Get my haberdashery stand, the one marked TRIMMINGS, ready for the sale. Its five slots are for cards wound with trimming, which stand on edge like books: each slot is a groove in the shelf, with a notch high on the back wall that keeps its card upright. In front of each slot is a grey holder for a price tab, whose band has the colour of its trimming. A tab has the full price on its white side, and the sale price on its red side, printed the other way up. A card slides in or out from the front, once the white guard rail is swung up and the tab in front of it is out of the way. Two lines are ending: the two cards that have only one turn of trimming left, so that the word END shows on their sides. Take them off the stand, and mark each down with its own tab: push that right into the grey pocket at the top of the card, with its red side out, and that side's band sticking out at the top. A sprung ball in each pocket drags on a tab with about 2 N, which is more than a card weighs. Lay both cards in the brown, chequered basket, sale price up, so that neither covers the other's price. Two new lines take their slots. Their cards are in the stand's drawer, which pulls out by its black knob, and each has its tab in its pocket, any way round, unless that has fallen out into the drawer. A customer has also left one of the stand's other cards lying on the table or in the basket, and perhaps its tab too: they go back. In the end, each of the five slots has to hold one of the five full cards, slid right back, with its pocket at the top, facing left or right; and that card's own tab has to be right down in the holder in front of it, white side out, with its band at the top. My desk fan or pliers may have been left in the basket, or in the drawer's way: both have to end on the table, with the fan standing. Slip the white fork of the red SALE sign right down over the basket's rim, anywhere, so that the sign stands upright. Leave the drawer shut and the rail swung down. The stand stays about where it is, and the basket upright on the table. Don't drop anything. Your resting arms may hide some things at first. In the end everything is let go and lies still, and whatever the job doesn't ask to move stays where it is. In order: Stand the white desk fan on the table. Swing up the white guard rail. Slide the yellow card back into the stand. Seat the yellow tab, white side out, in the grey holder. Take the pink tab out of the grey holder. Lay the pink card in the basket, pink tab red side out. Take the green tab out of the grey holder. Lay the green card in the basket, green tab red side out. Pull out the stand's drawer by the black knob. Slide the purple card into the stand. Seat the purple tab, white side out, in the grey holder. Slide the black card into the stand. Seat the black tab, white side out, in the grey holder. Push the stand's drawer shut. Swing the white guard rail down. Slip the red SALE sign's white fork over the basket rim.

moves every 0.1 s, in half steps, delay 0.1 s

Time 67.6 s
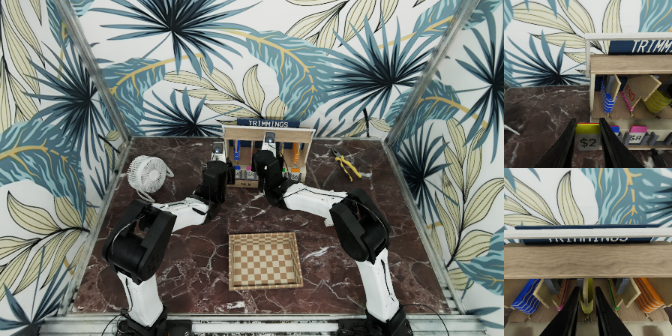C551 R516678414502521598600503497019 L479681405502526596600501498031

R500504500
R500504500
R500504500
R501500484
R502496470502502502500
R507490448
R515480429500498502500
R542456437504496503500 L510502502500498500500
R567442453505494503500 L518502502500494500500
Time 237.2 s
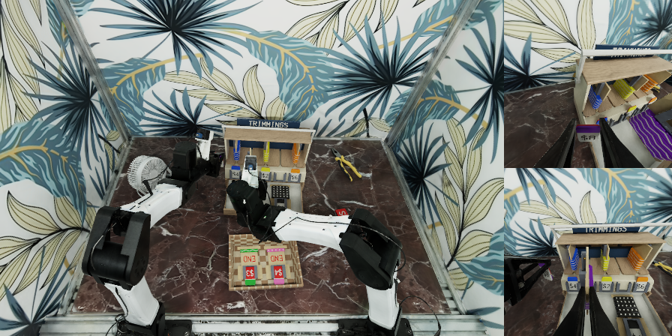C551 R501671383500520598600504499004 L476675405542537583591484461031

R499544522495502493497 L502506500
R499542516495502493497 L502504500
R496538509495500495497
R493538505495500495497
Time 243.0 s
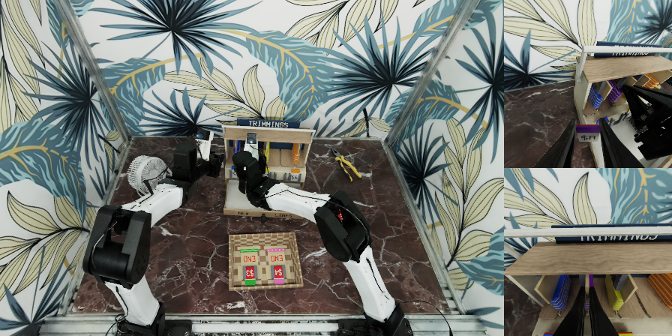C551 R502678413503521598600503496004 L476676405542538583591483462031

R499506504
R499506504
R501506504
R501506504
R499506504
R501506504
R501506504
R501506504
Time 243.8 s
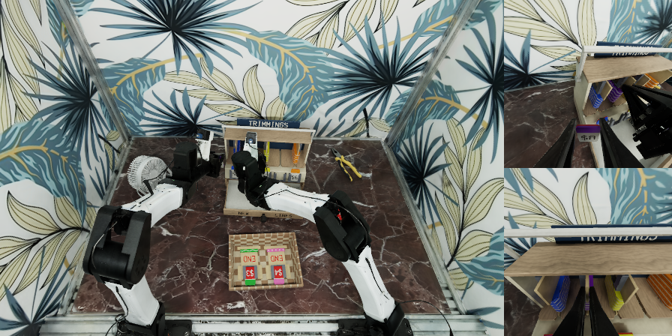C551 R502678413504521598600502495004 L476676405542538583591483462031

R501506504
R501506504
R501506504
R501504504
R501506504500500502516 L500500500500500500507
R501506504500498502516
R502506500500500500510
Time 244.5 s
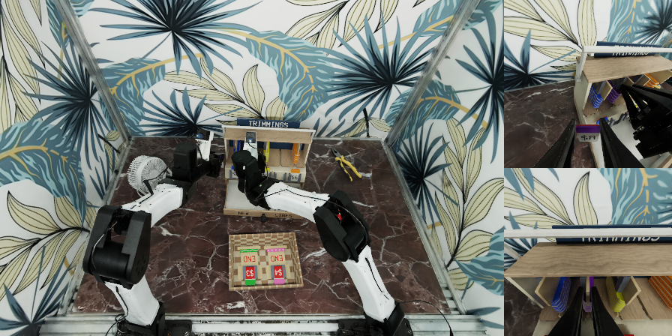C551 R502677414503521598600502496014 L476676405542538583591483462031

R501506496
R501506496
R501508496
R501506496
R501506496
R502506482
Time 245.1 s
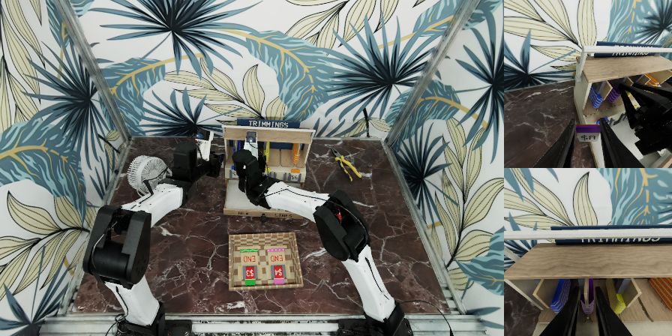C551 R502677414503521598600503496019 L476676405542538583591483462031

R503504466496502499500
R510508441488500500500
R516496422484500501500
R537502420471500500500
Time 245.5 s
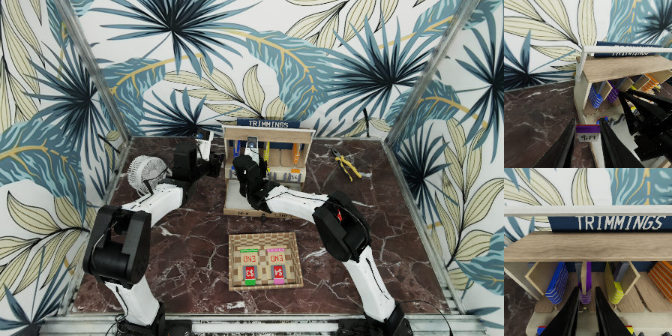C551 R503683410503525597600501497019 L476676405542538583591483462031

R554498434467500503500
R554492454470500506500
R562502458466500505500
R572516458462500505500
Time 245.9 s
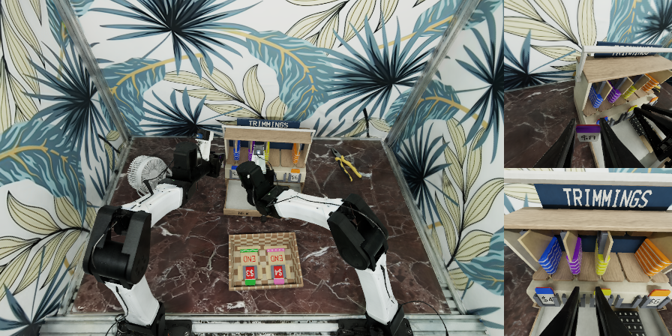C551 R510686401502540592600501498019 L476676405542538583591483462031

R572520456461500502500
R574518450458498504500 L501504506499488504500
R572516445456496503500 L502508511496474507500
R564514448461496502500 L499508514496470509500
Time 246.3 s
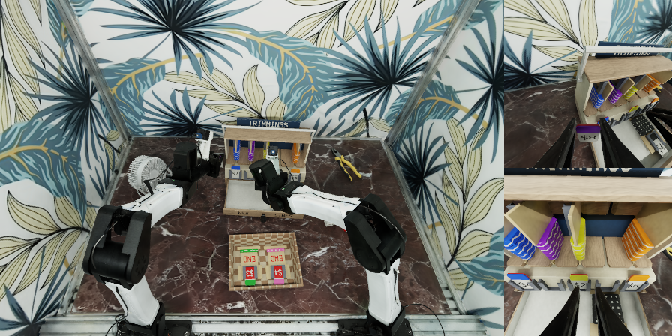C551 R520690397502555584600500497019 L476676406539538584592484464031

R568514447461496502500 L525508505496466511500
R571518445459496502500 L541510498493460513500
R566516446461496502500 L544512493493462513500
R568510449463498503500 L550510494495462515500
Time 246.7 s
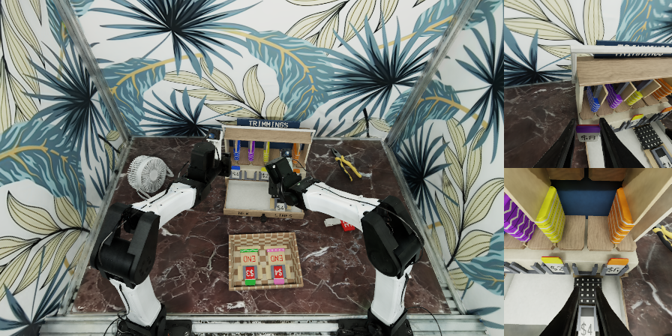C551 R531695392501570572600501498019 L484676406526541588597489476031

R568508449465498503500 L546512497494458517500
R561508449469498502500 L537510499494460517500
R553500460477500501500 L535512507497468514500
R537492469484500499500 L526514513498474510500
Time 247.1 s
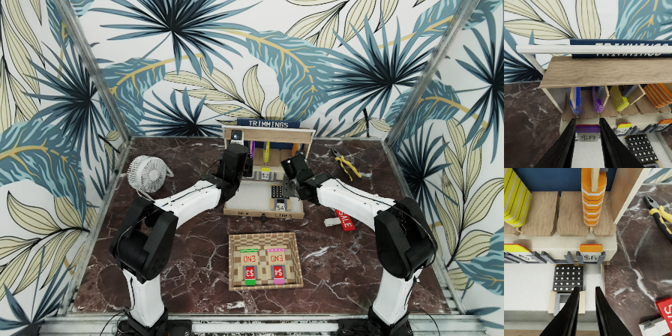C551 R541698388500580560600502496019 L496676406511543590599496489031

R530486475490500500500 L521514519498478508500
R524482481492500498500 L517512516499484506500
R522478482 L508508510499488506500
R516478483 L507514506500494502500
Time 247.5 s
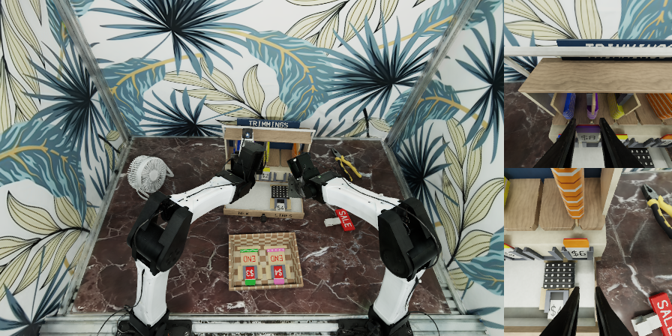C551 R545699387501583556600503495019 L501677409503543590600499497031

R510476482 L505518505
R508474481 L505522507500498500500
R508474483 L509520508500500498500
R508474483 L509510508
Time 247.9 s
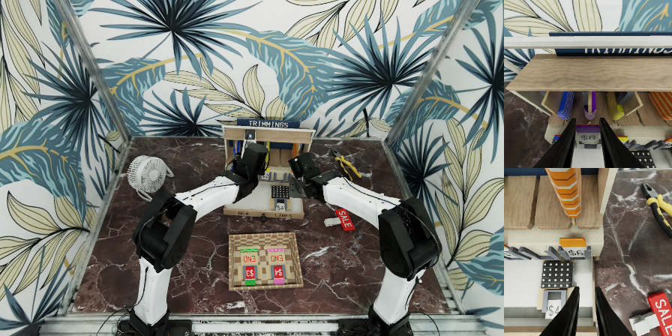C551 R546699387501583555600502495019 L502680410502544590600500498031

R507478487 L505508505
R504488491 L503510505500500498500
R501500494 L503514505
R501504496 L504514503
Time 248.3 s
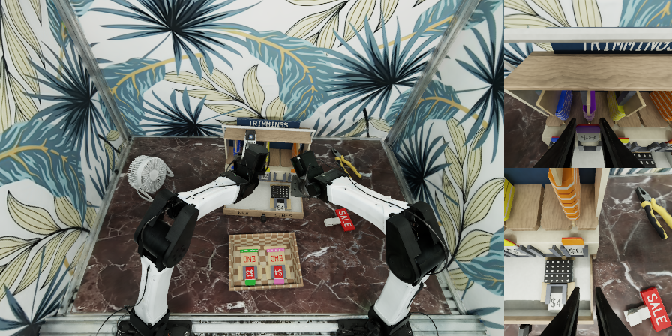C551 R547696385501583555600502495019 L503681411502543590600500498031

L502512502
L502506502
L502504502
L502504502
L502504502
L502504500
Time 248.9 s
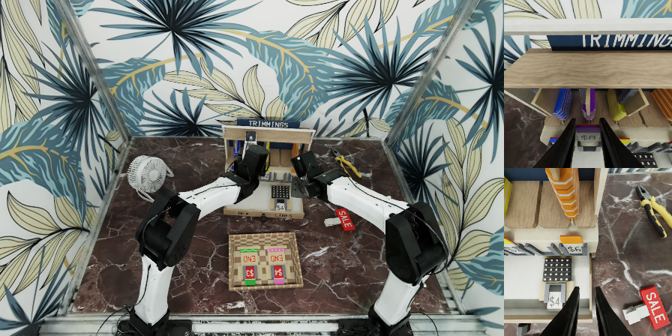C551 R547696385501584555600502495019 L503682411502544590600500498031

L502504500
L502504500
hold
hold
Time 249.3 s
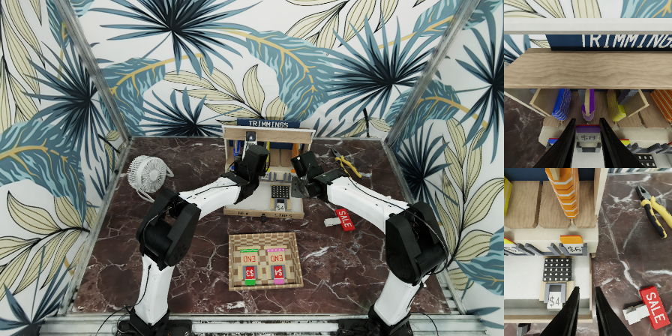C551 R547696385501584555600502495019 L503682411502543590600500498031

hold
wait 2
L500502498500500500509
L500504498
L501510496502502500500
